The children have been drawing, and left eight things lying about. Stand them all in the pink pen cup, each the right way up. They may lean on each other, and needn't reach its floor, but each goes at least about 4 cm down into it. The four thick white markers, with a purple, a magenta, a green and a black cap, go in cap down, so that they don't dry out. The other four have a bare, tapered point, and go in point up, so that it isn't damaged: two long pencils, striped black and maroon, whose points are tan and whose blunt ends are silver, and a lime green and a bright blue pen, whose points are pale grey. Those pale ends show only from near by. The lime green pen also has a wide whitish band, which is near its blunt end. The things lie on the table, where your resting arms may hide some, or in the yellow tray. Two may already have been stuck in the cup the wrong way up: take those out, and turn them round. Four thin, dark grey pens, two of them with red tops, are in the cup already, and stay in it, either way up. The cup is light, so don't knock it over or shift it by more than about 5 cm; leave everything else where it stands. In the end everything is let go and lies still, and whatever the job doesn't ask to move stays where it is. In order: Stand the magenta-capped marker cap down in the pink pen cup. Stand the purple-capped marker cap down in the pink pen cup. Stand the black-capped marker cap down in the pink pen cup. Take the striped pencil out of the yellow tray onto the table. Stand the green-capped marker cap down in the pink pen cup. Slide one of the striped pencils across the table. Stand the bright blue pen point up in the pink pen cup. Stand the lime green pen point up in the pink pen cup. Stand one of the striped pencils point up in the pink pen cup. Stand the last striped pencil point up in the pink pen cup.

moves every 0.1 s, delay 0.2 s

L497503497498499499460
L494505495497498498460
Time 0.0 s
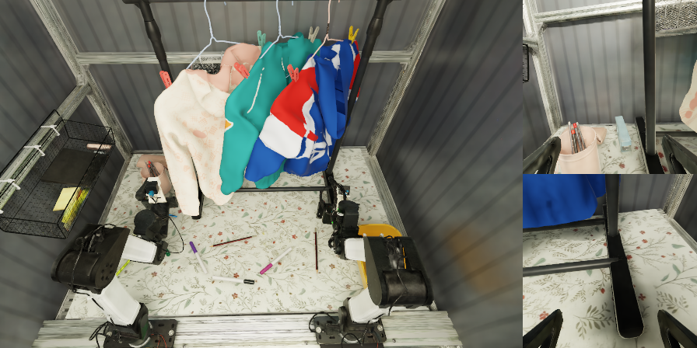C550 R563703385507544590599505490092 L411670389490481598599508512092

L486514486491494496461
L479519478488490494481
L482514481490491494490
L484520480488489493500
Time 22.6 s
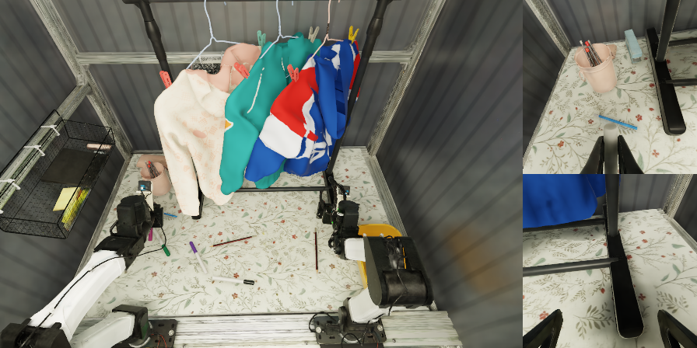C550 R563703385507544590599505490092 L404680371482550585598519510011

L494451537521502498490
L493450540521501498490
L494454534520501499490
L496454529519502499490
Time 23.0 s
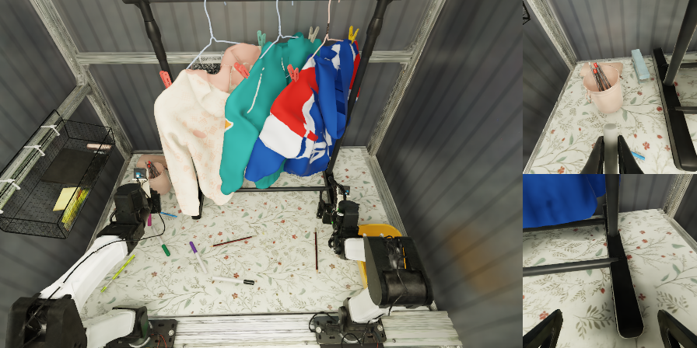C550 R563703385507544590599505490092 L400675381480543588598517514011

L497456524518502499490
L497457522517502499490
L498460519516502499490
L499463516514502500490
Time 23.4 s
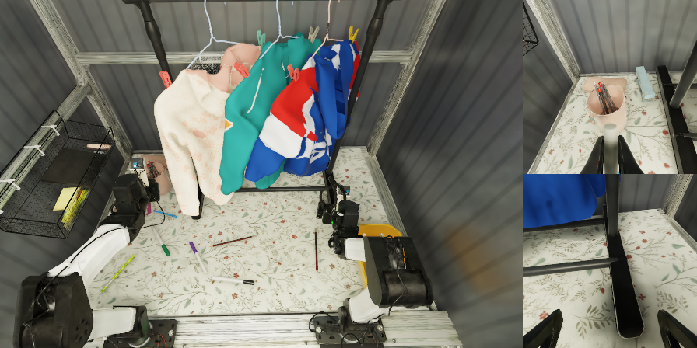C550 R563703385507544590599505490092 L397670389479536591597515517011

L499465513513502500490
L499466512513502500490
L499467511513502499490
L499467511513502499490
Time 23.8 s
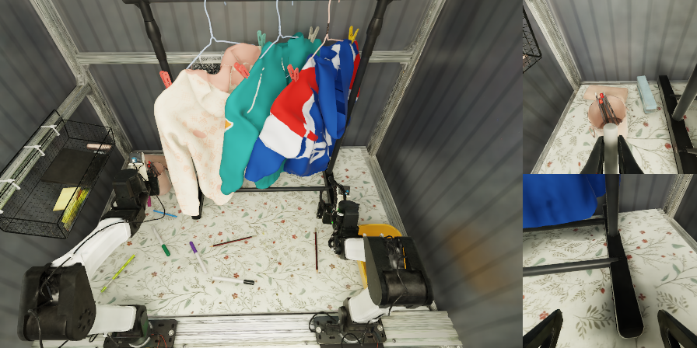C550 R563703385507544590599505490092 L397667393478532592597514518011

L500468510512502499490
L500468508512502500490
L501470505511502500490
L501471503511502500490
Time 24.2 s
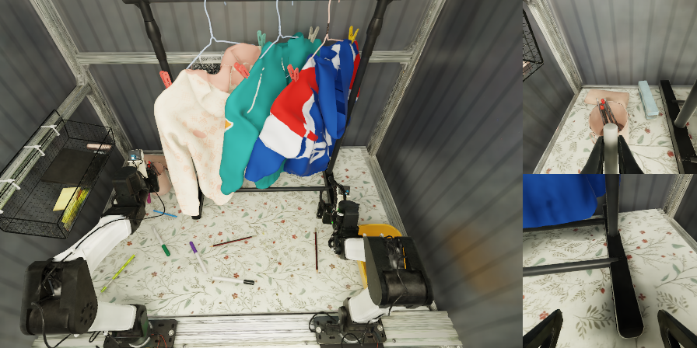C550 R563703385507544590599505490092 L396666396478530593597514519011

L501472503510502500490
L501472503510502499490
L501475502509502499490
L501479501507502500490
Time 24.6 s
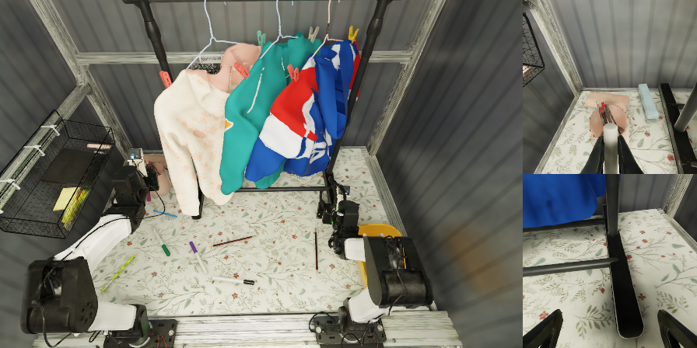C550 R563703385507544590599505490092 L396665397478528594597513519011

L502485499505501500490
L501490499503501500490
L501494499
hold
